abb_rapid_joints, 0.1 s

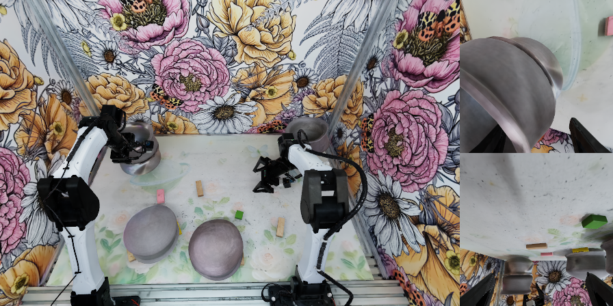R joints -1 113 87 -58 -39 99, 391 -205 111, 9 63 -77, -99 14 0, 93. L joints -1 126 126 -70 2 90, 503 289 170, 34 -4 -94, -94 1 -34, 67. Camera -121 -67 862, 66 -4 -75, -6 -100 0
T_ROB_R: MoveAbsJ [-1.1,113.2,87.1,-58.4,-39.1,98.9], vmax, fine, tool0;
T_ROB_R: g_MoveTo 93.4;
T_ROB_L: MoveAbsJ [-0.8,126.3,125.6,-69.5,2.0,89.9], vmax, fine, tool0;
T_ROB_L: g_MoveTo 67.4;

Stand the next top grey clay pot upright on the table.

T_ROB_L: MoveAbsJ [-0.2,129.4,123.4,-64.5,2.2,90.0], vmax, fine, tool0;
T_ROB_L: g_MoveTo 66.3;
